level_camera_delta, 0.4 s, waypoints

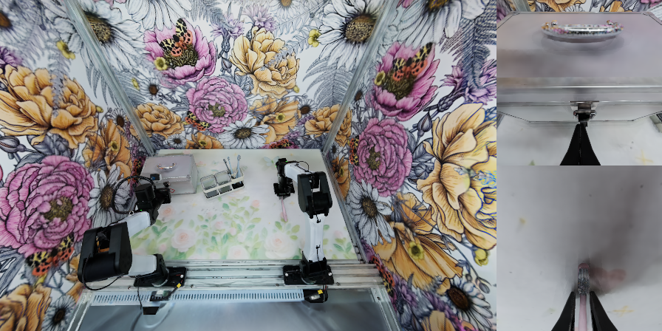R 188 889 528, 0 100 -5, 100 0 5, 18. L -416 792 514, -5 51 86, 100 -1 6, 0. Camera 902, 0 76 65, 100 0 0

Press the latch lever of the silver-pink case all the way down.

R501502497499501500499 L500507520500499500500
